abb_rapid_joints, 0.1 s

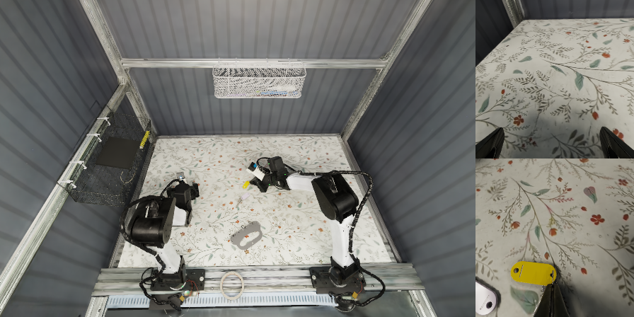R joints 26 124 73 3 -30 -25, 422 -2 15, 29 70 -65, 90 -43 -6, 2. L joints -3 100 24 50 -18 -2, 393 340 41, 86 27 -44, 25 -96 -12, 95. Camera -104 78 900, 61 -1 -79, -2 -100 0
T_ROB_R: MoveAbsJ [26.1,123.9,72.7,2.7,-30.2,-25.3], vmax, fine, tool0;
T_ROB_R: g_MoveTo 1.8;
T_ROB_L: MoveAbsJ [-2.6,100.3,23.7,49.7,-18.2,-1.6], vmax, fine, tool0;
T_ROB_L: g_MoveTo 94.8;

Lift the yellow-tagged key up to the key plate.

T_ROB_R: MoveAbsJ [26.0,123.5,73.2,1.6,-30.3,-25.1], vmax, fine, tool0;
T_ROB_R: g_MoveTo 0.0;
T_ROB_L: g_MoveTo 91.2;
